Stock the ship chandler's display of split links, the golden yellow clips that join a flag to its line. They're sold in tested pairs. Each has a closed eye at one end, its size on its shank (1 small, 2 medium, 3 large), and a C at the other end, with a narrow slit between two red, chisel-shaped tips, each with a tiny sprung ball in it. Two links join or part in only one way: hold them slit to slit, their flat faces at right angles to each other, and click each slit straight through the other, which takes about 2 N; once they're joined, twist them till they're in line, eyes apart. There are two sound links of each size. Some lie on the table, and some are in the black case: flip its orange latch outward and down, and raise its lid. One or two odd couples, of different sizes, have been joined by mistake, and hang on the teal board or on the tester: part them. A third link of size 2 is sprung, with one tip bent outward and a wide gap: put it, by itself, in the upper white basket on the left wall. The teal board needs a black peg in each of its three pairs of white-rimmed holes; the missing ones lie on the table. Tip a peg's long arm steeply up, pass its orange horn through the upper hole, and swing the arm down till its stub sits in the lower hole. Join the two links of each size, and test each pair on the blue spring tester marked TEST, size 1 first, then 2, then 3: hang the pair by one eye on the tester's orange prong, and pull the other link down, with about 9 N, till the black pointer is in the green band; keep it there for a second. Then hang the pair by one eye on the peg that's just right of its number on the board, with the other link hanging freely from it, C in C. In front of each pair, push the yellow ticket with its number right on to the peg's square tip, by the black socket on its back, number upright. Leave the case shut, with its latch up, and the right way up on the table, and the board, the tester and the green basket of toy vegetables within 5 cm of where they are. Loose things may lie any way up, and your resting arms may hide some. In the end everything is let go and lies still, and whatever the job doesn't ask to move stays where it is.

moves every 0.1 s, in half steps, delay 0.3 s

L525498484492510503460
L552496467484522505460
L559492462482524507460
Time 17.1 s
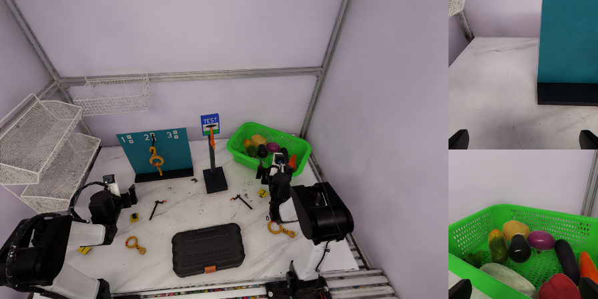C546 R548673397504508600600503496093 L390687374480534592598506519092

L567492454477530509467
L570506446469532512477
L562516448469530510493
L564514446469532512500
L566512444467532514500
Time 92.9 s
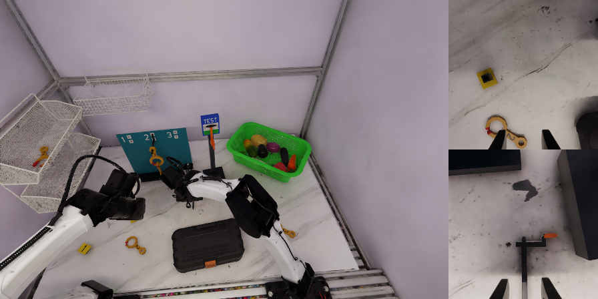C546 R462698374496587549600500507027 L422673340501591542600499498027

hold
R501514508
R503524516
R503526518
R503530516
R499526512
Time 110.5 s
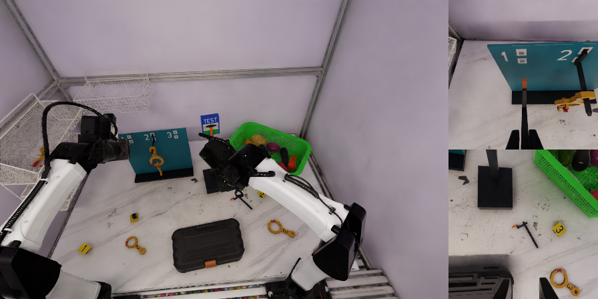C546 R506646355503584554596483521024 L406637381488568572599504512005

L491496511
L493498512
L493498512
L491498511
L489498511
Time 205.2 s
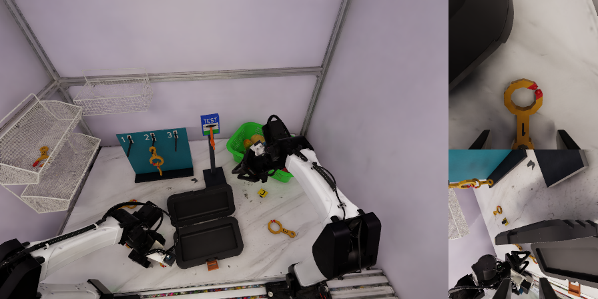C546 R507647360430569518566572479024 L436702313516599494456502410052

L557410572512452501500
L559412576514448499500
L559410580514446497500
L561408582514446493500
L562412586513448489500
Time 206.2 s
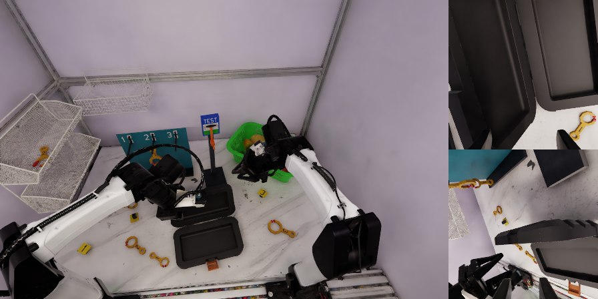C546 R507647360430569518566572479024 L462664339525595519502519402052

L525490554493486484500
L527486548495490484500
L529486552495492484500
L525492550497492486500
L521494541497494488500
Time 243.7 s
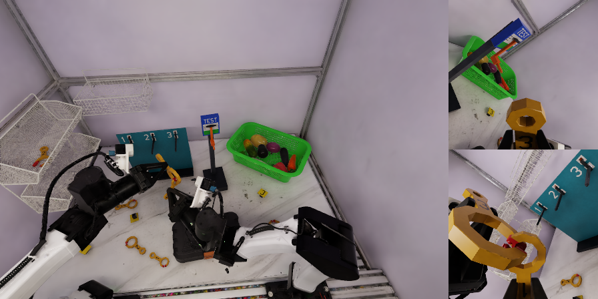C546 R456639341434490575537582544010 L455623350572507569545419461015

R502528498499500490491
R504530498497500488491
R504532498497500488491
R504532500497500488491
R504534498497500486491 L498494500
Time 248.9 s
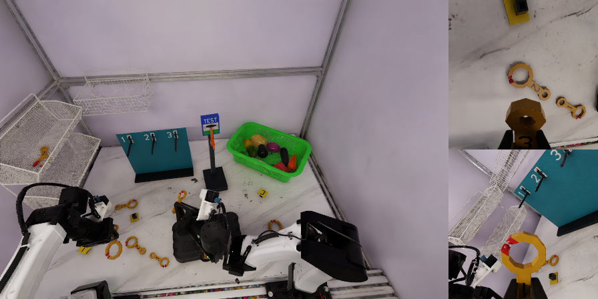C546 R460651336433500574546578542010 L405681318518597519597480512015

L482576437461510515490
L486566443465508514490
L490564443467508512490
L494558443467506508490
L496544446472504506490
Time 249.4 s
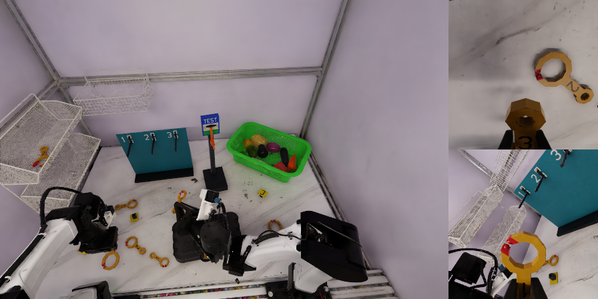C546 R460651336433500574546578542010 L400693315506600504599494510015

L500540446472504502490
L502538446474504500490
L504540444474504500490
L504538442474502500490
L506538442474502498490
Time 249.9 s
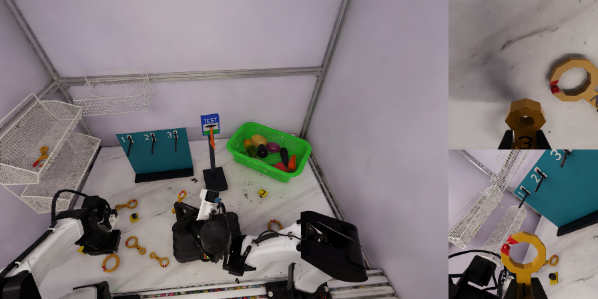C546 R460651336433500574546578542010 L398700315501600501600499508015

L506538442474502498490
L506532442472502498490
L506526442472502498490
L506520442474502498490
L506518442474502498490
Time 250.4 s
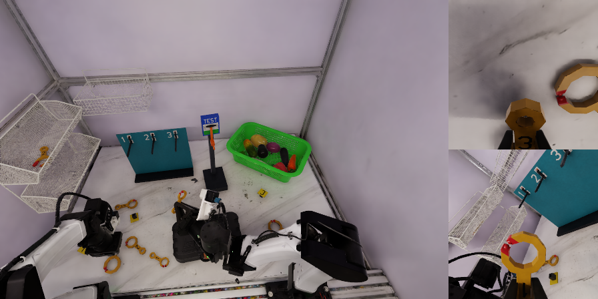C546 R460651336433500574546578542010 L398704315500600501600500507015

L508518440474502498490
L508518438472502498490
L508516442474502498490
L505510454478502499490
L504506466484500499490
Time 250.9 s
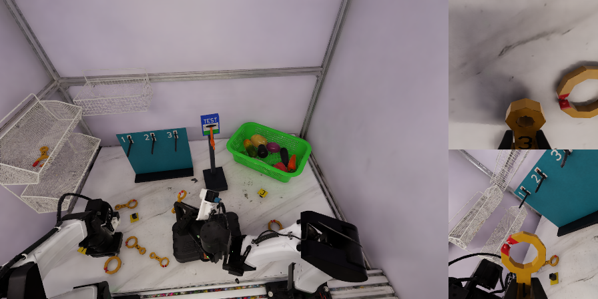C546 R460651336433500574546578542010 L398705314500600500600500507015

L503502478490500499490
L501500490
hold
hold
hold
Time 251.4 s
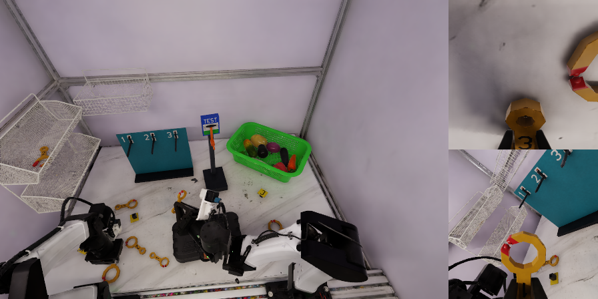C546 R460651336433500574546578542010 L399707308501599489600500506015

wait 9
R526502500503504486491 L500498502502500500518
R550504501504510472491 L500500502502500500518
R574504501507514460491 L504472500500498500515
R588510500507518452491 L508444499
R594532500508518444491 L530438500500484500500
R594554500506518436491 L554444504500472500500
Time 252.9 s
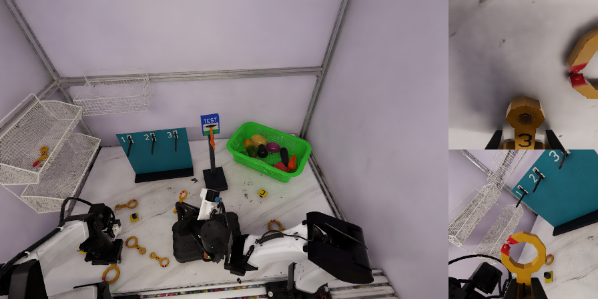C546 R462649335434502575551575542010 L399706307500599490600500506032

R570558503501514448491 L576468497498458500500
R546554503500510462491 L587480494496446500500
R526548502500508474491 L564486500498452500500
R518538501499506482491 L566486506502446500500
R516530501499504488491 L571486511502442500500
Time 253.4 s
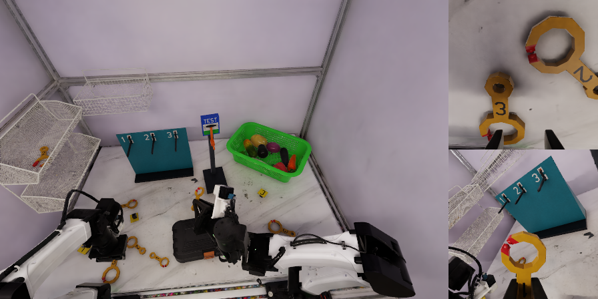C546 R476647335442512580569560541010 L407698308499600491599502512032

R516528503499504492491 L562488508502454500500
R514522501498504494491 L567488512502448498500
R510512503 L573488515504444498500
R506500502 L565490514504454498500
R504496502 L563490516506450496500
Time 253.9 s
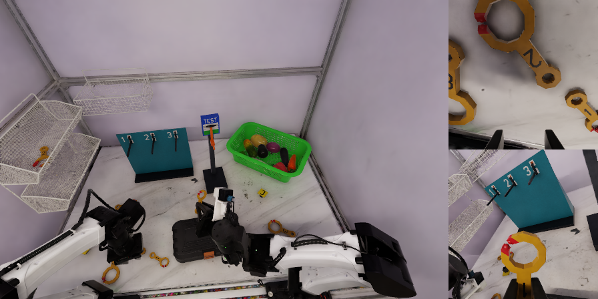C546 R478651335444517581574553540010 L420697307500600491594503535032

R502496500 L555492514506446498500
R502496500 L547492511504456498500
L543494511506454498500
L539494511506450498500
L531494510506460498500
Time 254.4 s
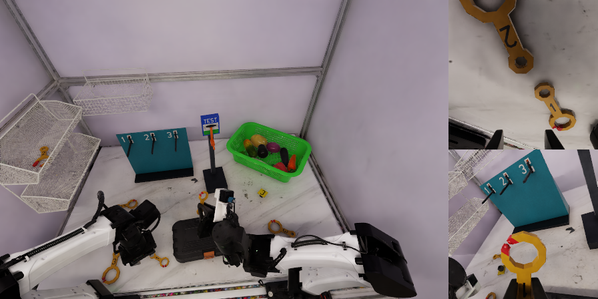C546 R479652335445518582576552539010 L431696307501600493582503556032

L531494512506460500500
L529494512506460500500
L529496510506462500500
L523496512506470500500
L521496511506472500500
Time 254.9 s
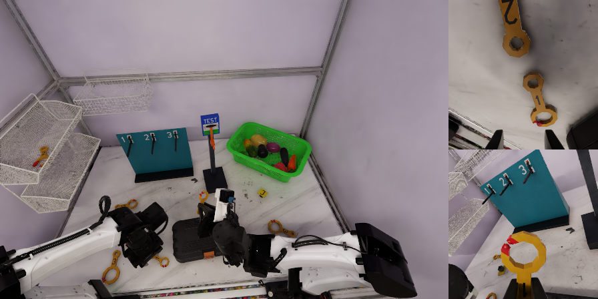C546 R479652335445518582576553539010 L437696307502600496567502574032

L523494512506472500500
L527494510506470500500
L525494510506470500500
L519494509504478500500
L513496511504484500500
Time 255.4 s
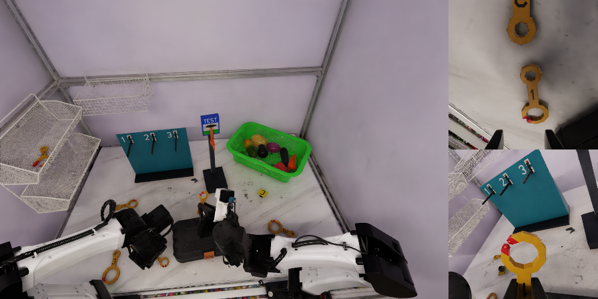C546 R479652335445518582575553539010 L440696308501600498554501584032

L511496511502490500500
L511496509
L509494509
L509494509
L508496507
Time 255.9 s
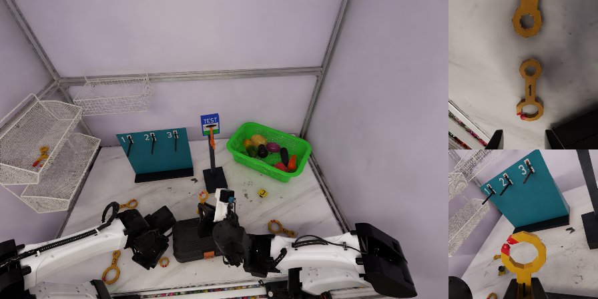C546 R479652335445518582575553539010 L442696308501600499546500589032

L504498502
hold
hold
hold
hold
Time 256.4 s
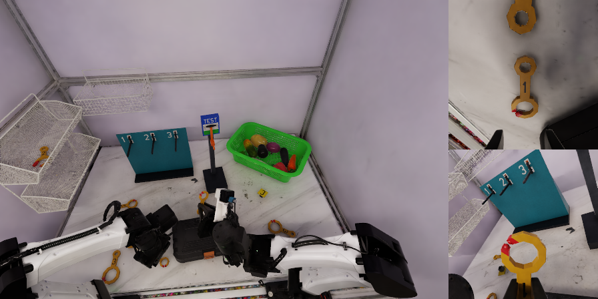C546 R479652335445518582575553539010 L443696309501600500544500590032

L488516505
L477530511
L473538512500500500500
L471544508
L480540505
L486536505
L486530503
L488528501
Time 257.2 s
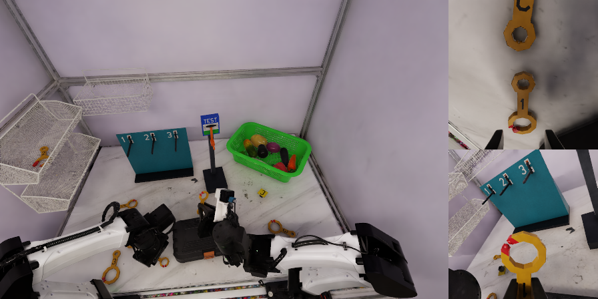C546 R479652335445518582575553539010 L441700311501600500543499590032

L490528499
L490528497
L490530497
L490524497
L488520495
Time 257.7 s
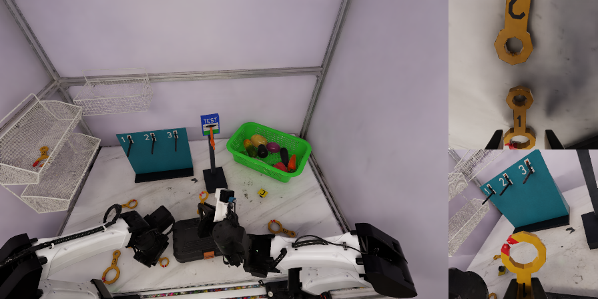C546 R479652335445518582575553539010 L440704312502600501544498590032

L488514495
L488512495
L488510493
L486510493
L488508493
